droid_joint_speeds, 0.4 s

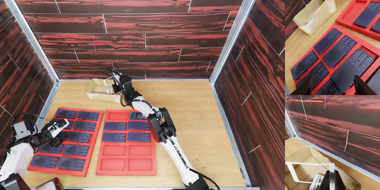R joints 33 154 132 11 0 0, 621 101 140, 82 54 -20, 55 -84 0, 6. L joints 29 64 36 -28 44 73, 282 325 126, 68 -42 -61, -70 -62 -35, 65. Camera -109 -79 879, 63 1 -77, 0 -100 -1

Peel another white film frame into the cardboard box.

[0.00, 0.00, 0.00, 0.00, 0.00, 0.00, 1.00, 0.00, 0.00, 0.00, 0.00, 0.00, 0.00, 0.28]
